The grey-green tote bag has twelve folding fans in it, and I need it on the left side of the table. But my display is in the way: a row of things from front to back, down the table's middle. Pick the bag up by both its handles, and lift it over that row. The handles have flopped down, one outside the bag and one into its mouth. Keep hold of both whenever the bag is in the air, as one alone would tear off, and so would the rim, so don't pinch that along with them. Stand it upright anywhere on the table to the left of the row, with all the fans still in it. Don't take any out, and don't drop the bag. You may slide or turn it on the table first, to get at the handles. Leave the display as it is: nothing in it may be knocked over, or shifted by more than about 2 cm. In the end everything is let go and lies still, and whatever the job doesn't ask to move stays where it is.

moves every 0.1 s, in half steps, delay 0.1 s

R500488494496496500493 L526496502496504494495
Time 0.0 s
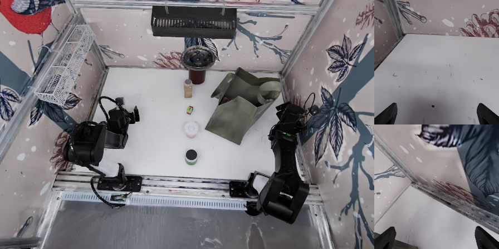C561 R625689370562537569554543428095 L423716396494532594600501506096

R499474486490494501493 L550490502489508489495
R497458482486490501487 L575480507485512483489
R495436482488488499491 L585466512484512479492
R493442486490488497495 L565478509485508483495
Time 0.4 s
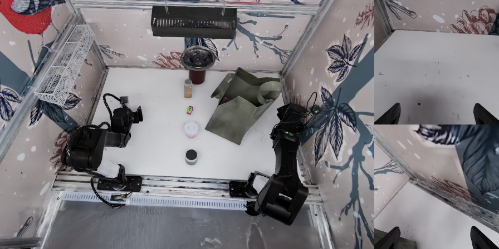C561 R624687368560542568555541427083 L431714396502537593600496500086

R485454487484488499489 L562490504479508481490
R481462487480486499489 L564494502475508482490
R479454487480486499494 L577482505477510480495
R473450492480486499487 L583468508480512477490
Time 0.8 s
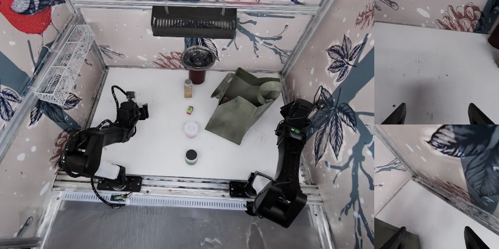C561 R623680367556546569559537428070 L442712398511545589599488494074

R469452492480486499487 L585468506478512477490
R466454494478486500493 L587472506476514478494
R474474494480488499500 L560482502483510483500
R472474496480490499487 L560490502481510483490
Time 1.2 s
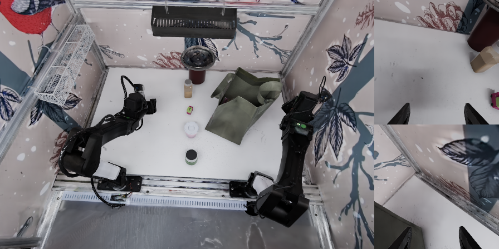C561 R619671367552550569563532429057 L455705400522549584597477488065

R468472496478490500487 L566494501477510484490
R460458501476488498493 L587482508475514480495
R474464496482492497500 L569478507483512483500
R474470494482494495492 L566480503483512481493
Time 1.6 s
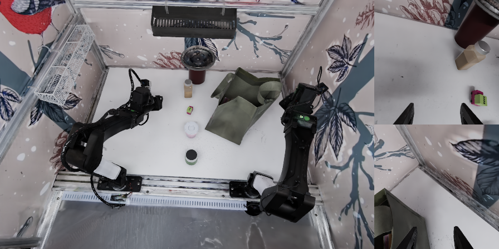C561 R613666368546557568568527432045 L465702402531555578594468485055

R470476494478494498492 L570486501479514481493
R460466503476492496495 L589480506477516480500
R474470500482496495500 L572480503483514483500
R474476496482498495500 L572480501481514483500
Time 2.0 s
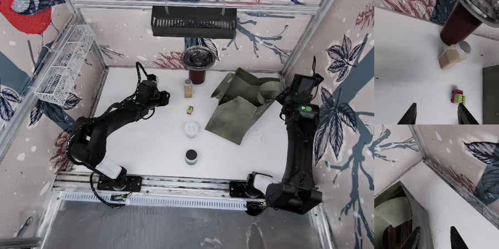C561 R606660371542562566573520435037 L477698404542558570589458482049

R472480496480498497500 L574482499479514481500
R460472507478496498500 L590476504477516480500
R474478502484498497500 L570480499483512483500
R474486500482500495500 L572484497481514483500
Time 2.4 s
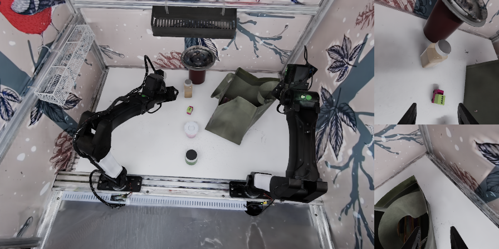C561 R601657373539567563576516437037 L486695405550559563584450480049

R472490498480500495500 L574486497479514483500
R461480511480496495500 L592482502477516480500
R476488504484498495500 L572484497483514483500
R480496501482500495500 L574486493481514483500
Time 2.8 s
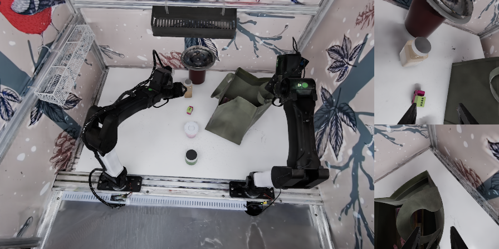C561 R593654377536572559579510439037 L499692406560559554577440480049

R476498502480500495500 L578486493481514483500
R465492514480496495500 L596482497479518479500
R463502519477494494500 L604486493476520478500
R469510512477496494500 L595490489477518480500
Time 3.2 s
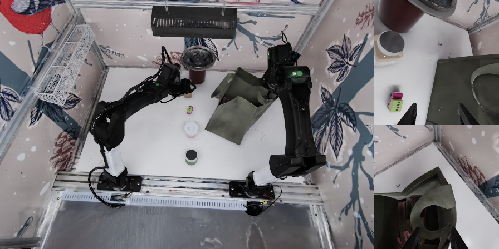C561 R588654380534576555581506442037 L509690407567558546572433480049

R476512508479498493500 L583492488479516481500
R486506501483500493500 L565494485483514485500
R492506501485500493500 L553494488485512487500
R494506498487500493500 L547496489487510489500
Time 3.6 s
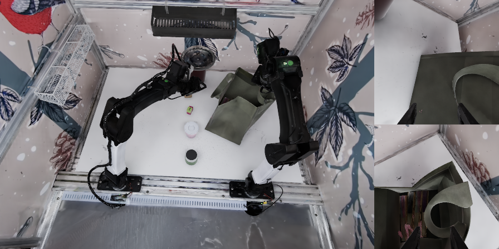C561 R583656383533581549583500444037 L520689406575556536564426481049

R494506500489500493500 L543496491489508491500
R496506500491500493500 L539498491489508493500
R496502502493500492500 L535498492492508495500
R498502502494500494500 L532496494494506494500
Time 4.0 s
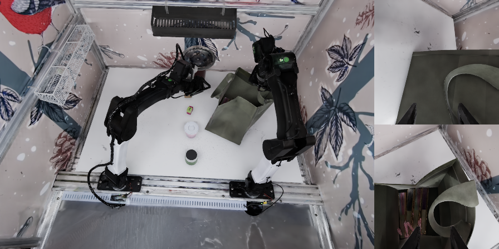C561 R581657384533583546584497446037 L525689406578554531561423483049

R498500502494500494500 L530498494494506494500
R498502502494500494500 L532500492494506494500
R498502500494500494500 L530500494494506494500
R500502498494500494500 L524500494496506496500
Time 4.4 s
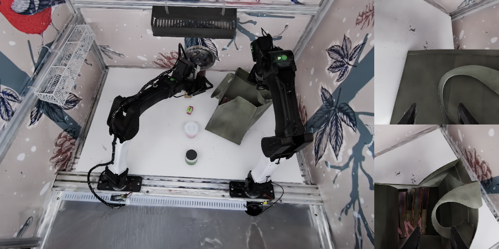C561 R580658386533583545584496446037 L528689406579554529559421483049

R502500496496500494500 L518498495496504496500
R504498496498502494500 L514498495
R504498496 L512498495
R504498496 L512498495
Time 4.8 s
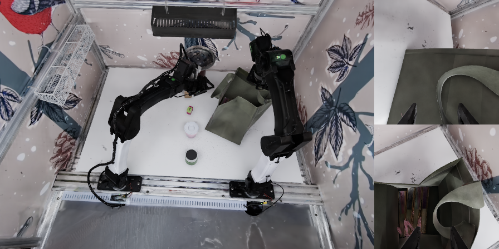C561 R580658386533584544584495447037 L529689406580553528558420484049

R504498496 L512498497
R504498498 L512498497
L508500497
L504502498
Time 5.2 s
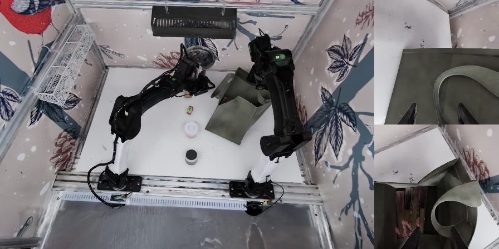C561 R580658385535583543584493446037 L531689405581553527557420484049

hold
hold
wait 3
R502518506496500504500 L514508503
R505536510492500507500 L530516506
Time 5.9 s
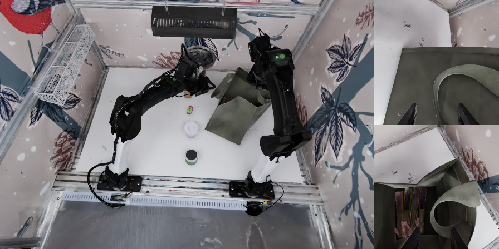C561 R580658385535583543584492446037 L531689405581553526557420484049

R507550514490502507500 L541524509502502500500
R507554516491500509500 L541526509
R505546516493500509500 L533522510
R503532514497500508500 L521508513
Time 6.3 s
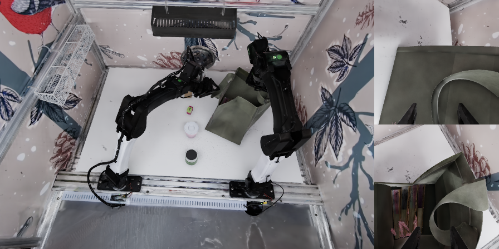C561 R581664386535585538583491445037 L537693405581553523557420484049

R501526514498498506500 L517500515506496500500
R503528512498498506500 L515496515506496498500
R505530510 L517500515506496500500
R505526510 L515506511
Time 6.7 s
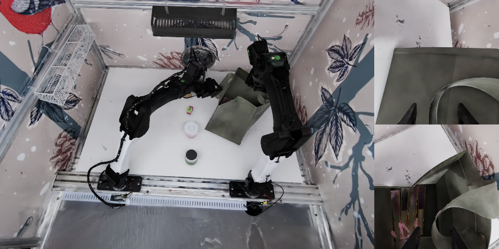C561 R582668388534587537583491445037 L540694406582553523557419483049

R505520508 L517508511
R505516508 L515510511
R504512504502496504464 L509506509502496500460
R502504502502496504464 L503502510502496500460
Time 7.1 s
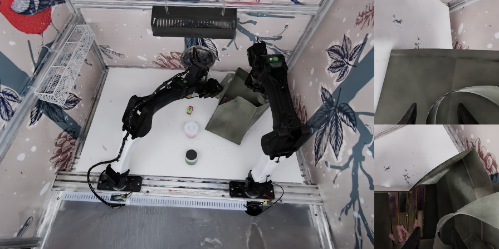C561 R582671389534587536583491445026 L543696407582553523557420483039

R502500500502496504485 L499500508504496500471
R502496498502496504494 L501498508504496500490
R502496498502496504494 L499498508504496500491
R502496498502498504494 L499498508504496500491
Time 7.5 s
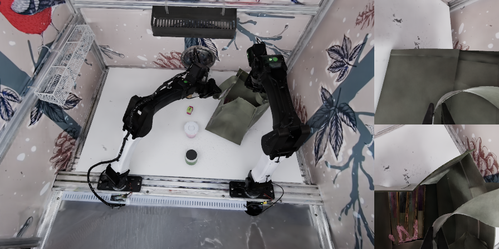C561 R582672389533587536583491445007 L543696407582553523557420483010

R502496498 L501498508504496500491
R502494498 L500498506
R500494498 L500498506
R500496498 L500498506
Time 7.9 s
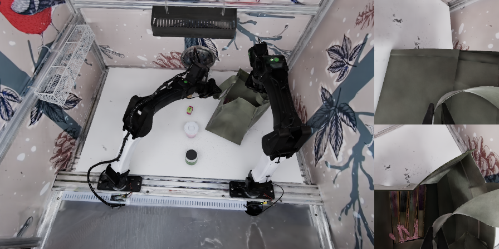C561 R582672389532587537583492445007 L543696407582553523557420483010

L498498506
L498500506
L496500506
L496500506
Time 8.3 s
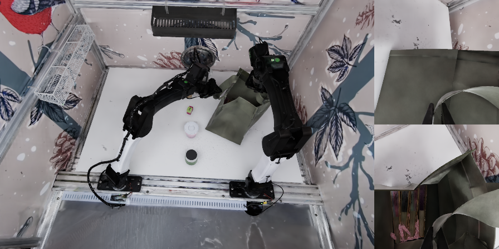C561 R582671389532587538584493446007 L544696407582553524557419483010

L496500504
L498500504
hold
hold
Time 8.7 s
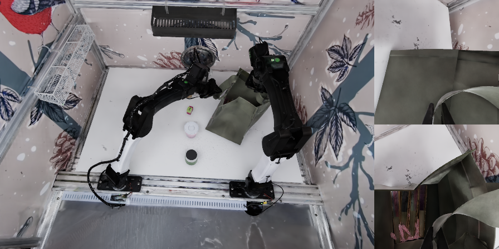C561 R582671389532587538584493446007 L544696407582553524557420482010

L498500504
hold
R500494498505500510494 L494492504498498498491
R500488498511500519494 L490486505498500496491
R500480498518500533494 L486478507495500492491
R494472500523498541494 L483468509495500490491
R488470503525496546494 L481460511493500486491
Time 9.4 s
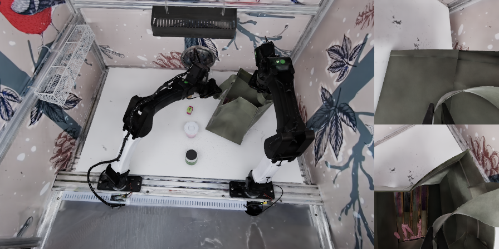C561 R584670388526587542583502444007 L543696407582553524557419483010

R482474505526494550494 L479450512493500484491
R478478506526492552494 L481442509493500482491
R476476506528492556494 L482434507493500480491
R472476504528490556494 L486426505492500478491
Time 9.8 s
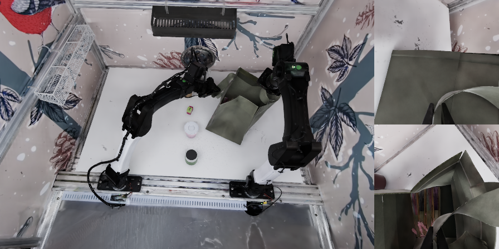C561 R586666388510584553579526444007 L542696408583551522555417486010

R472474504528490558494 L488420505494500478491
R470472504528490560495 L490416503494500478491
R470472504530490562495 L490410503494498478491
R468472504530490562495 L492404501496498476491
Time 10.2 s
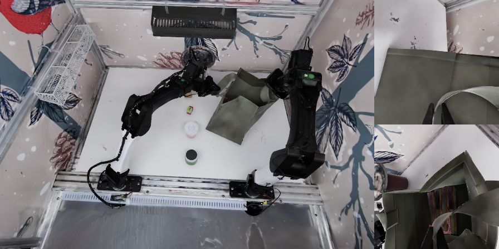C561 R588663387492576564570550449007 L542694408585548520551414490010

R468472502530490562495 L494398498496498476491
R466470502530488562495 L496394498496498476491
R468470500530488562495 L498398498496498476491
R470458498530486562495 L500392498498498478491
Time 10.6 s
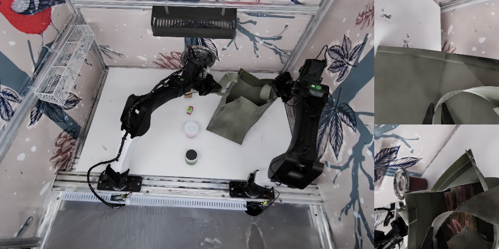C561 R589661387475561576553574458006 L543690408588544518545411494010

R470448496531486564495 L500384498501498480491
R472424496532482562495 L500364496503496482491
R474410494532480562495 L500352494505496486491
R477390490530474558495 L497342486505490490491
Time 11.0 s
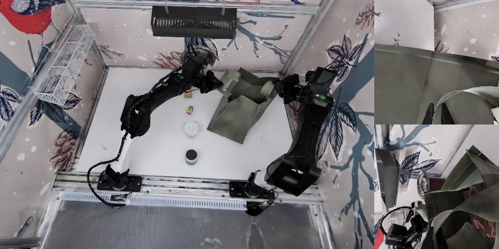C561 R590656387466544583536588468006 L544683408590540518541409496010

R479380485528470554495 L496342476505488492491
R469376484523464546495 L486358467502482494491
R461374485519458539495 L478352465501480492491
R457406485514462527495 L476364472505484490491
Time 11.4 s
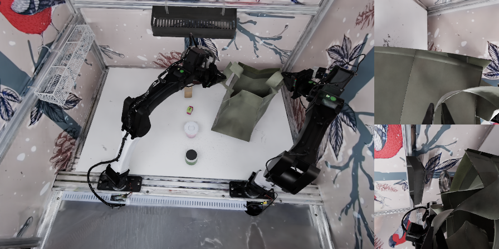C561 R593643387457527586518596479006 L545671406588542522543410498010

R448428480510464523495 L468358472507486485491
R442442476506466522495 L460356469511488483491
R446452478503470520495 L462370477509490483491
R451460481503472518496 L471382482511492481491
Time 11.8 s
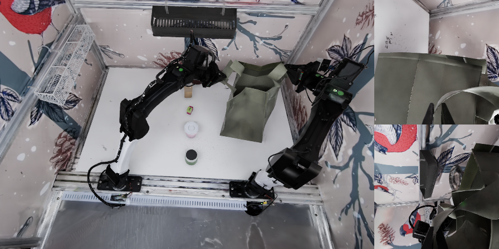C561 R591634387450521584515598484006 L542663402586544528545411501010

R457470483503474516495 L481404487509496481491
R459474487503476514495 L485422491507498483491
R461472487505476512496 L487426491505498486491
R463470489505478512495 L489424491507498483491
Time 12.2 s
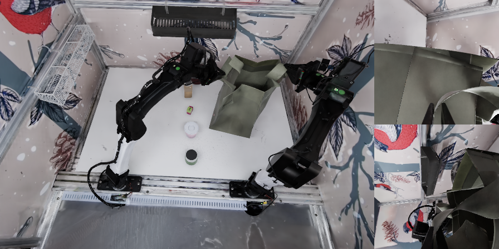C561 R590633386448521583513598484006 L541660402586543529544410501010

R463472487505478512496 L489426493507498485491
R467480484503480512495 L492432495509500485491
R473490486501482510495 L494448498507500489491
R479496489499486510496 L498466502507500491491
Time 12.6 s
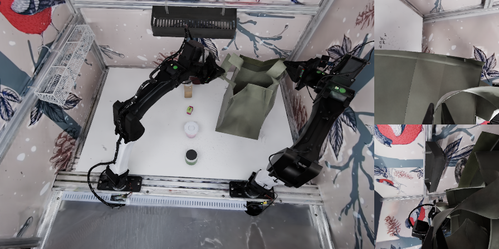C561 R588630386444518581512598487006 L540655400587540530541409502010

R485500493499490508495 L502478506508502493491
R490500495498494506495 L502486506508502495491
R494500496 L502490506506502498491
R496502496 L502494506
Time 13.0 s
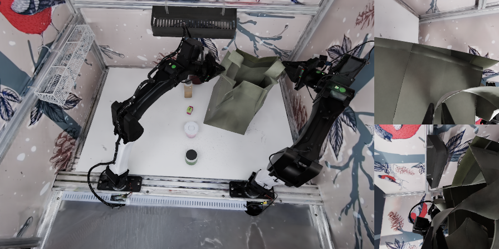C561 R586630385441516579510599487006 L539652400588537531539408502010

R496502496 L504496504
R496502496 L502504506
R496504496 L502510506
R496504496 L502510504
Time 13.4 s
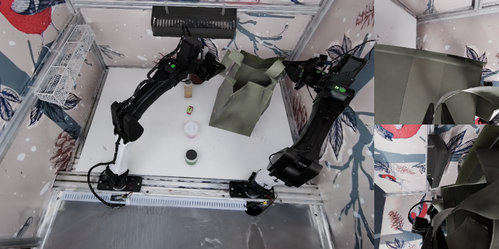C561 R586629385440516579510599488006 L539650400588536531538407500010

R498504498 L502508504
R498504498 L504508504
L504508504
L504508504
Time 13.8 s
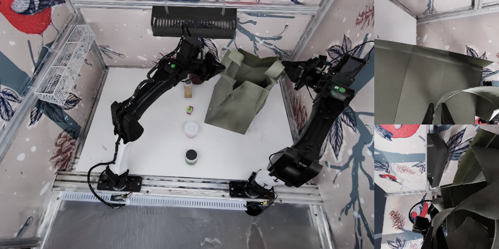C561 R586630385440516578509599487006 L539650400588536531538407500010

L504510504
L504510504
L504510504
L502510504
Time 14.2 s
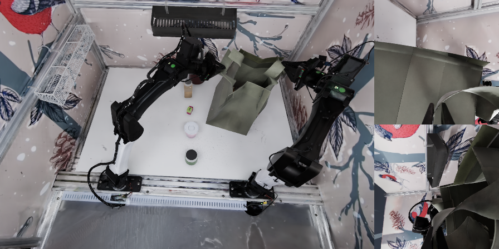C561 R586630385440516578509599487006 L539650400588536531538407499010

L502508502
L502504502
hold
hold
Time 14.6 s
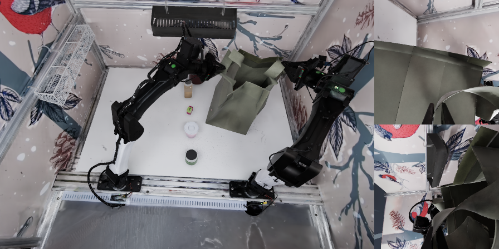C561 R586630385440516578509599487006 L540651400588536531538408499010

hold
hold
R482488495502496500495 L479490491500496500491
R463476493502494502495 L457480485500492500491
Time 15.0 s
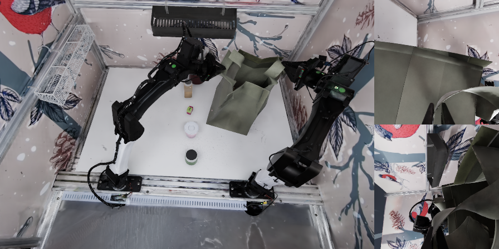C561 R586630385440516578509599487006 L540651400588536530538408499010

R439470488502490504495 L430476477500488500491
R427466487500492506495 L406458471504486498491
R441474490498494506495 L412442476508486493491
R441480494496496506495 L410440480509486491491
